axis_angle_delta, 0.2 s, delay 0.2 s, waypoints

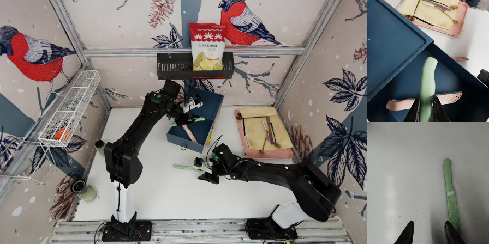R 227 -18 69, 15 67 -72, 98 -19 2, 42. L 409 26 263, 22 -62 -75, -94 -33 0, 16. Camera -125 66 884, 64 0 -77, -1 -100 0

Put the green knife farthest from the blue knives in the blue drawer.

right position: -0.3 0.6 -0.5; rotation: -0.22 0.94 0.26 1.4; gripper: 4.3
left position: -0.2 -0.8 0.0; rotation: -0.63 0.28 -0.73 2.2; gripper: 0.0
